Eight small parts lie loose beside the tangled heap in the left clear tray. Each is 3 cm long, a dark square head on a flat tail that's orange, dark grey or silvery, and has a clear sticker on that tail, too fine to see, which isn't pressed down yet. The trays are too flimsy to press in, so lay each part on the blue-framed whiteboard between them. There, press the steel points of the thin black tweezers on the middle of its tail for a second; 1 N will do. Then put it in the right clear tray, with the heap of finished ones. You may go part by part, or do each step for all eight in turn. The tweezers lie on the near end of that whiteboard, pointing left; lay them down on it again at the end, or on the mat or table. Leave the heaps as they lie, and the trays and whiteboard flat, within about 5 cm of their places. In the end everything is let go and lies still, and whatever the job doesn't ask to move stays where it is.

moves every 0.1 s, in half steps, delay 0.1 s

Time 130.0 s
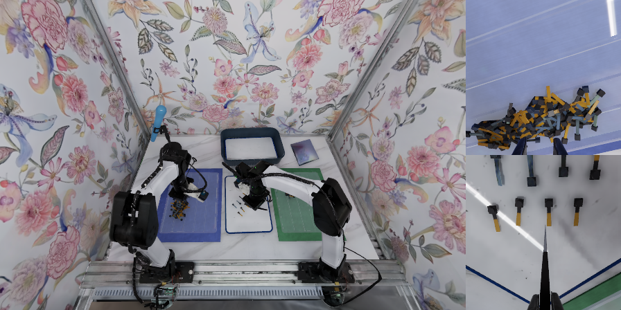C551 R528704343504600497569499572008 L451701352500600500466500406020

R502488505505498504492
R502490505505498504492
R500488506505498504492
R500484506505498504492
R500482506505498504492
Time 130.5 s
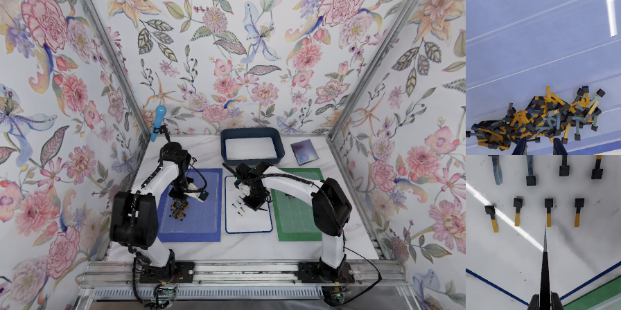C551 R528705343504600497569499572008 L451701352500600500466500406020

R500482506
R500482506
R500482506
R500482506
R500484504
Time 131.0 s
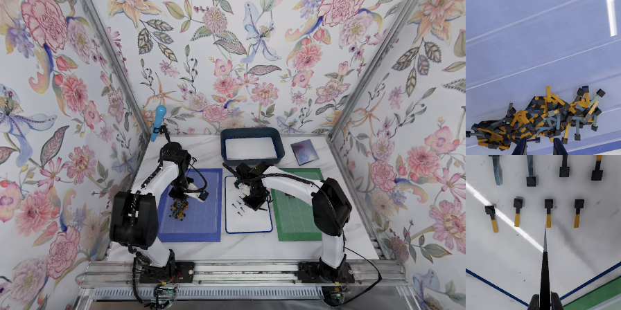C551 R529705344504600497568499573008 L451701352500600500466500406020

R498484504
R498484504
R499488502
R499494502
hold
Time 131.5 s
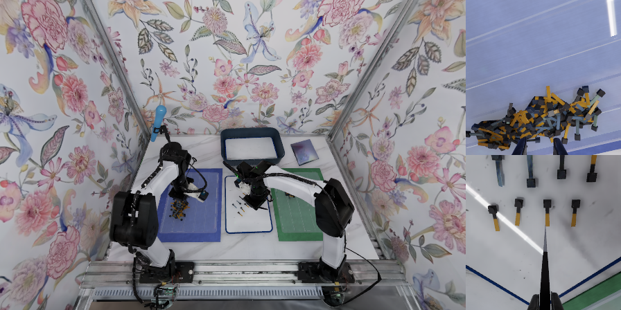C551 R528703344502600499568499573008 L451701352500600500466500406020

hold
hold
R501498503
R501500503
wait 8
R502508501
R502514501
R503514499
R503520497
R503526497
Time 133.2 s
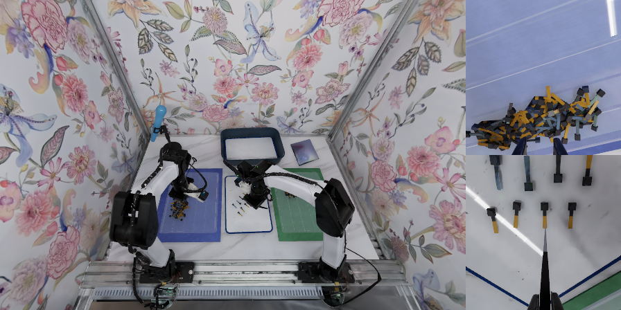C551 R528703345501600500569499573008 L451701352500600500466500406020

R504528495
R504528495
R504526495
R505526493
R505524493
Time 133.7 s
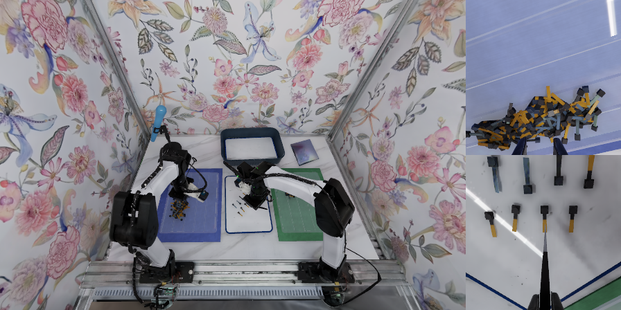C551 R528704345501600500568499573008 L451701352500600500466500406020

R505524493
R505524493
R505526493
R507524494
R507524494
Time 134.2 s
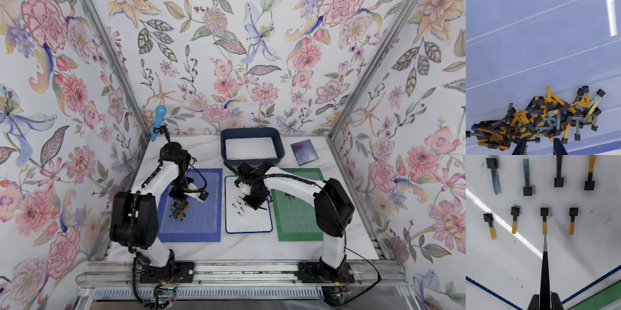C551 R528705345500600501568499573008 L451701352500600500466500406020

R505522493
R508522492
R508522492
R508522492
R505518493
R502512496
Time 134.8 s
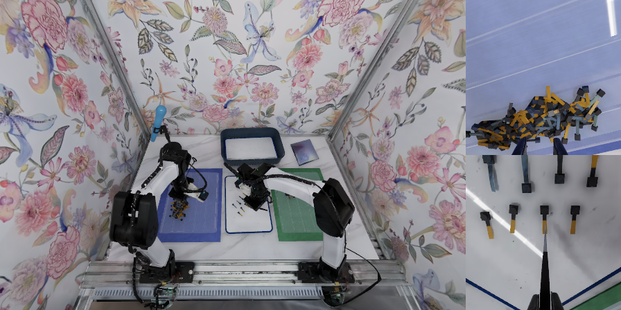C551 R529706344501600500568499573008 L451701352500600500466500406020

R501510498
R501510498
R501508498
R501506498
R501506498
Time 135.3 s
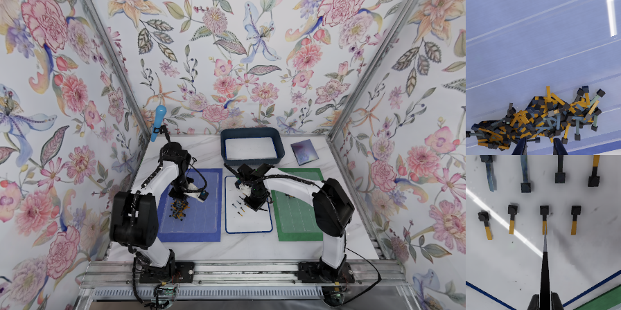C551 R529707344501600500568499573008 L451701352500600500466500406020

R501506498
R501506498
R501504498
R501504498
R501504498
R501504498
R501504498
R501504498
R501504498
R501504498
hold
R501492498
R501480498
R501468498
R500456500
R497452501
R497450501
R506456511
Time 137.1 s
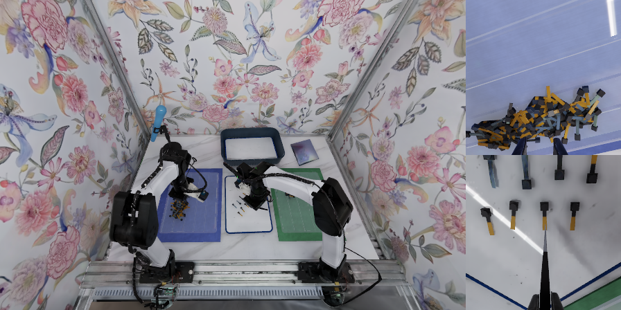C551 R529704344503600498568499573008 L451701352500600500466500406020

R514462519
R513464521
R512472522504500506492
R509478521504498506492
R508480518504498506492
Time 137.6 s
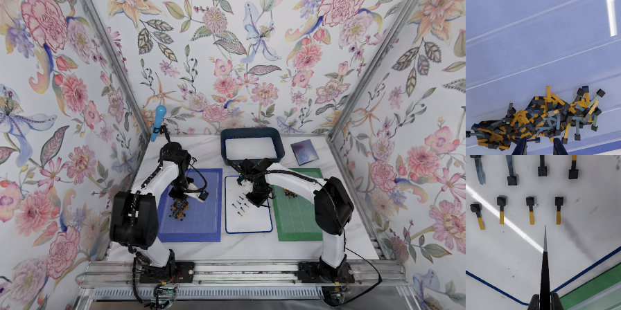C551 R532703347504600498569499572008 L451701352500600500466500406020

R508484518504498506492
R505484515504498506492
R502488510
R498492506
R497494503
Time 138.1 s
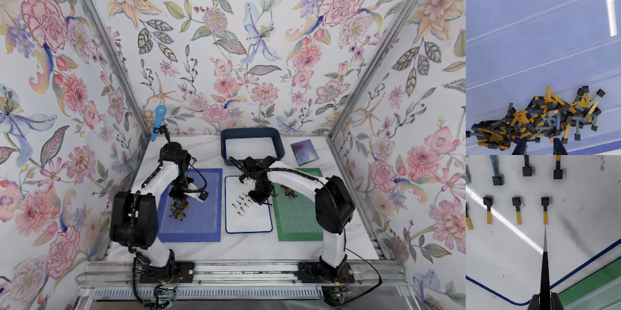C551 R534703349503600498569499572008 L451701352500600500466500406020

R497494503
R497492503
R497490503
R497490501
R499488502
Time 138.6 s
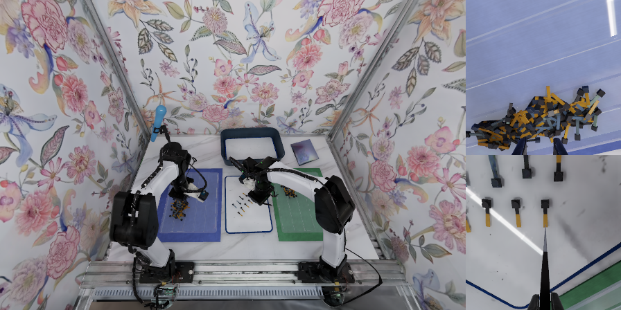C551 R533704349503600498569499573008 L451701352500600500466500406020

R497488501
R497488501
R497488501
R499488502
R499488502
R499488502
R497490501
R497490501
R497492501
R498496499
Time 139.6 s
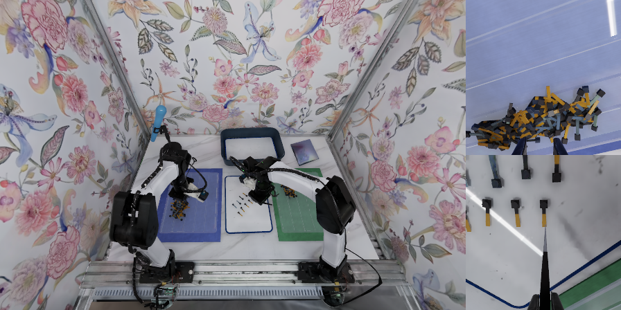C551 R534703349502600499569499573008 L451701352500600500466500406021

hold
hold
hold
R496500498
R494500498
R494500498
R496500498
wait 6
R498500499
R499502497
R499508497
R499514497
R499518497
R502524494
R502524494
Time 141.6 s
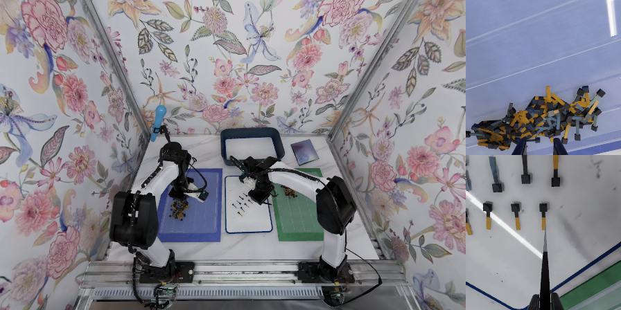C551 R533704350501600500569499572008 L451701352500600500466500406021

R502524494
R502520494
R502520494
R502520494
R502520494
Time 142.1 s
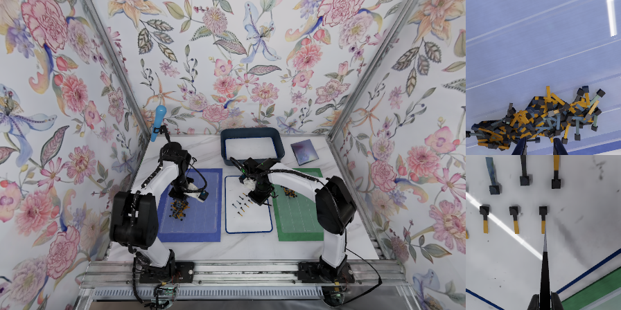C551 R533705350501600501569499572008 L451701352500600500466500406021

R503520493
R503520493
R504520491495500496492
R503518493495500496492
R504518491495500496492
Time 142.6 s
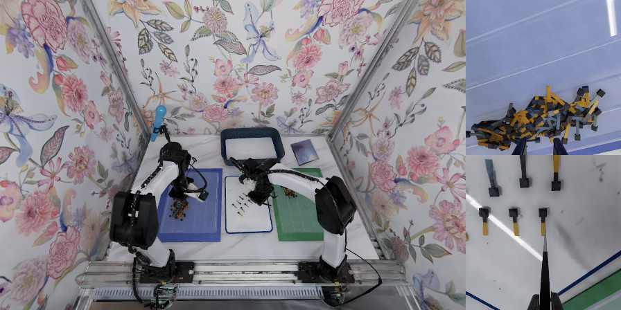C551 R533706350500600501569499572008 L451701352500600500466500406021

R504518491495500496492
R503518493495500496492
R502514494
R503512497
R503510499
R503506499
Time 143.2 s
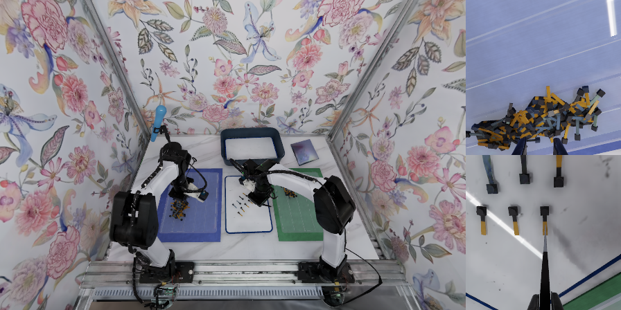C551 R533707349501600500569499572008 L451701352500600500466500406021

R503506499
R503506499
R503506499
R503504499
R503504499
R503504499
R503504499
R501504498
R501504498
R501504498
R503504499
R503504499
R501504498
R501504498
R503504499
R503492499
R501480498
R501468498
R499456502
R499450502
R497448503
R483452525
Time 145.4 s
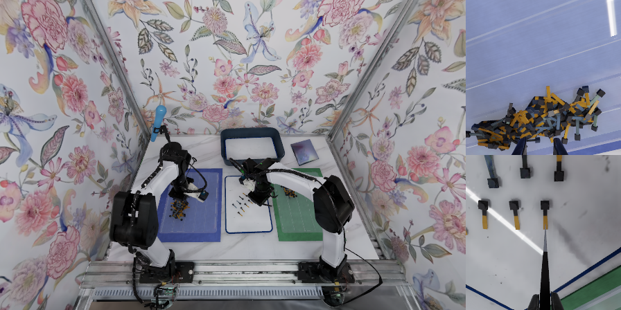C551 R534705349503600498569499572008 L451701352500600500466500406021

R474458541505500504492
R471464549505500504492
R474474541505498504492
R482476534
R485476531
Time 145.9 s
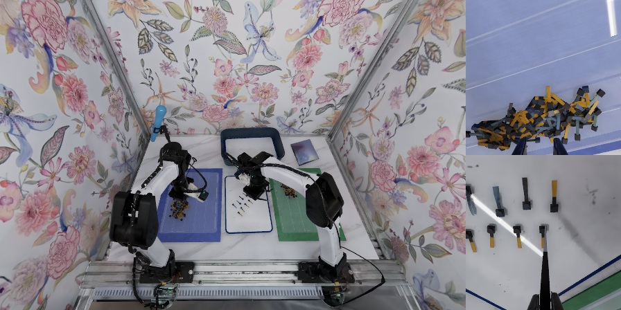C551 R528703355504600497569499573008 L451701352500600500466500406021

R487476531505500504492
R490476528505500504492
R490476528507500505492
R492474525507500505492
R494476519507500505492
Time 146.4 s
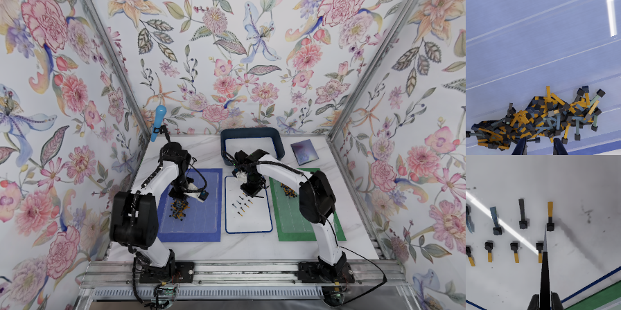C551 R526705358504600497569499573008 L451701352500600500466500406021

R496478516507500505492
R498478514507500505492
R498480514507500505492
R498480514505500504492
R499480513505500504492
R499480513505500504492
R499476513507500505492
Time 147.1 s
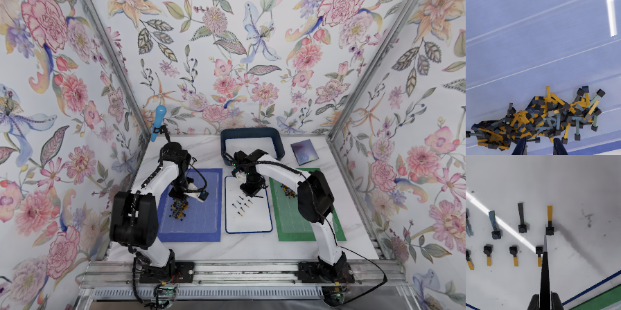C551 R526706359504600497569500573008 L451701352500600500466500406021

R499476513507500505492
R499476513507500505492
R499476513507500505492
R498476510507500505492
R497478507505500504492
R496480505
R497482503
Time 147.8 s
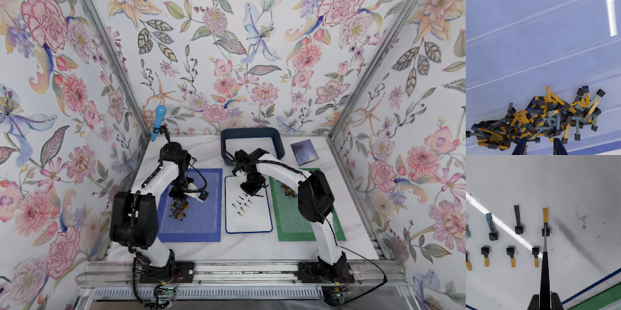C551 R526704360503600498569499572008 L451701352500600500466500406021

R499486502
R500490500
R500494500
hold
hold
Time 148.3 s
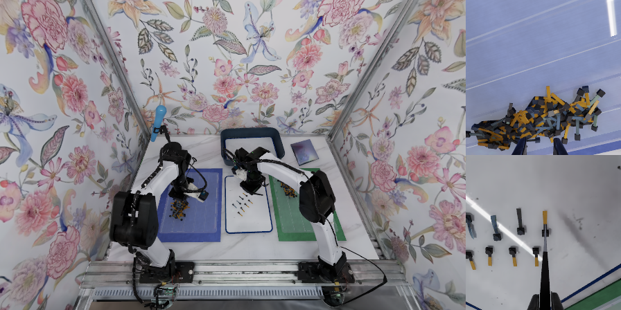C551 R525703360502600499569499573008 L451701352500600500466500406021

hold
R503508497
R504514495
R505516493
R505522493
R504526495
R503526497
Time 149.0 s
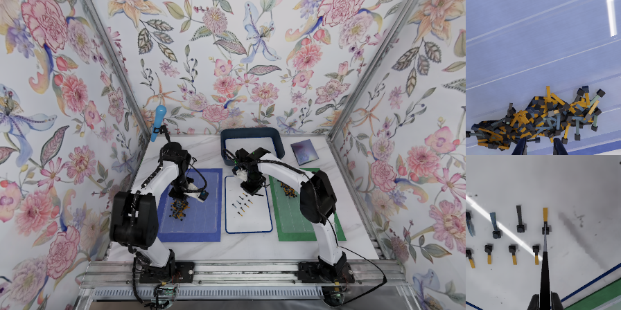C551 R526704360502600499569499573008 L451701352500600500466500406021

R503526497
R501522498
R503522497
R504522495
R504522495
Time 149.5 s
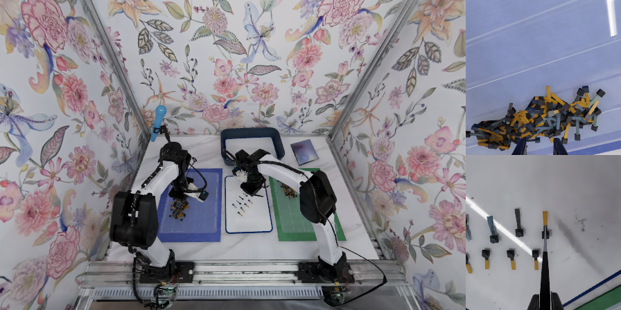C551 R526705360502600499569499573008 L451701352500600500466500406021

R504520495
R503518497
R504518495
R504518495
R504518495
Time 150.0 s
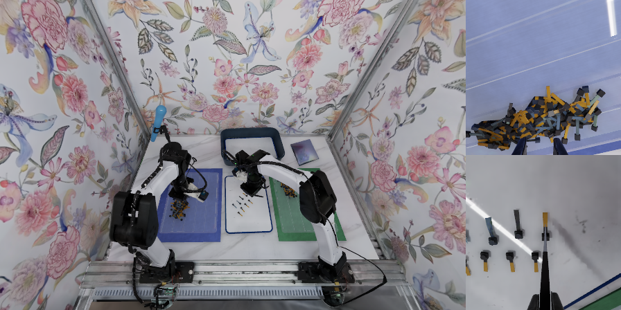C551 R526706360501600500569499573008 L451701352500600500466500406021

R504518495
R504514495
R501510498
R501508498
R501508498
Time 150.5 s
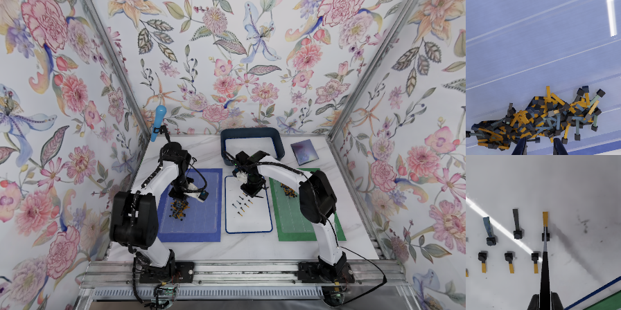C551 R526707360502600499569499573008 L451701352500600500466500406021

R503508499
R503508499
R501508498
R501508498
R501506498
R501506498
R501506498
R501506498
R501506498
R503506499
R501506498
R501506498
R503506499
R501506498
R501506498
R501494498
R501482498
R501470498
R500458500
R499454502
R497454503
R488462493
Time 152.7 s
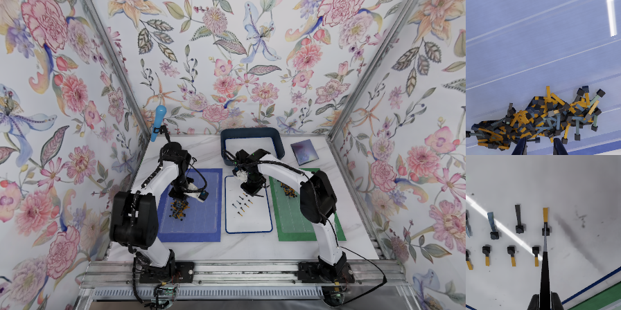C551 R526704360502600499569499572008 L451701352500600500466500406021

R478466486
R474472485
R472482484
R473490487
R476494490
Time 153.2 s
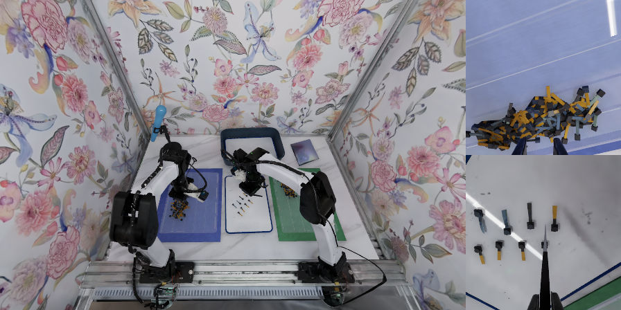C551 R524701357502600499569499573008 L451701352500600500466500406021

R476496490
R479496493
R483498495
R486500496
R489500500
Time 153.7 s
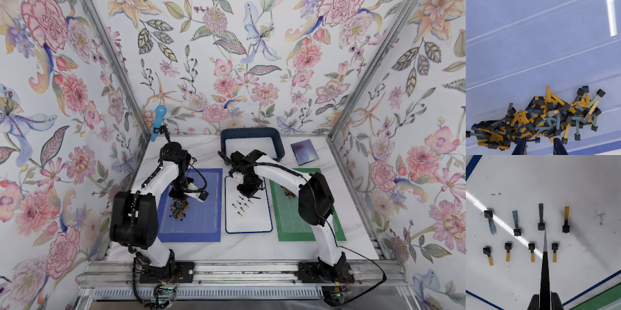C551 R522702356503600498569499572008 L451701352500600500466500406021

R489504500
R490504498
R493502497
R493500497
R493500497
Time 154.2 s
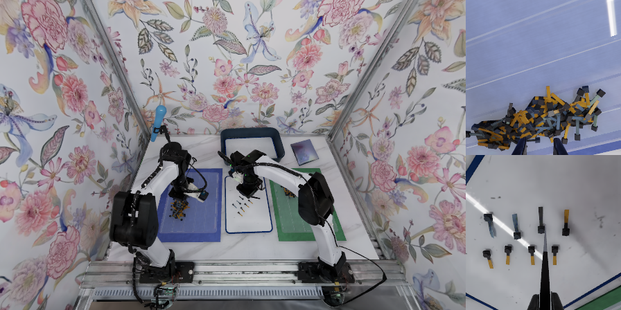C551 R522703356502600499569499572008 L451701352500600500466500406021

R493498497
R494496498
R496494500
R497494503
R498494504
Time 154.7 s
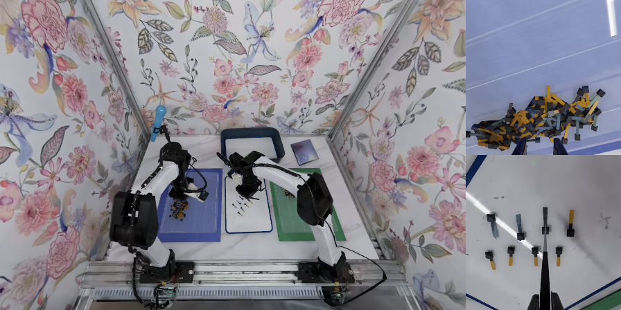C551 R521703356503600499569499572008 L451701352500600500466500406021

R498494504
hold
hold
hold
hold
